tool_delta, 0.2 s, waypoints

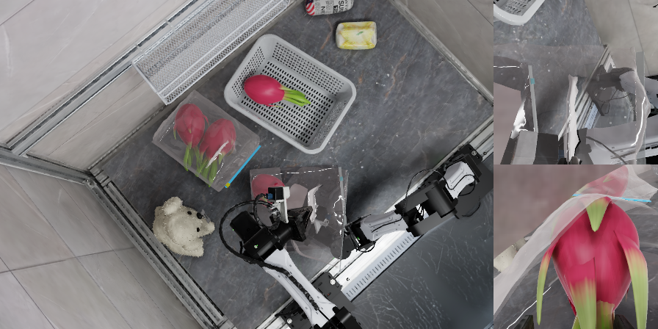R 139 1299 28, -85 13 51, 51 41 75, 56. L 164 1125 36, 72 44 54, 57 -81 -11, 2. Camera 1351, 0 99 14, 100 0 0

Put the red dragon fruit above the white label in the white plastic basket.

R486504507501498497499 L500500500501500501498
